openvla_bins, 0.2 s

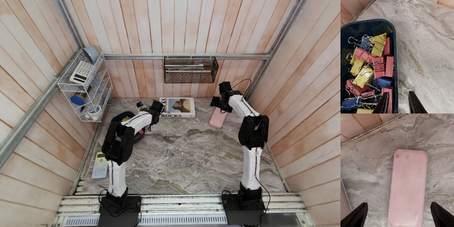R 344 -45 1026, 12 19 97, 92 34 -19, 88. L -180 47 969, -48 9 87, 79 -39 48, 26. Camera 883, 0 -63 -78

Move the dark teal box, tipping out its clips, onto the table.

129 130 126 126 131 129 254 128 127 128 128 128 128 75
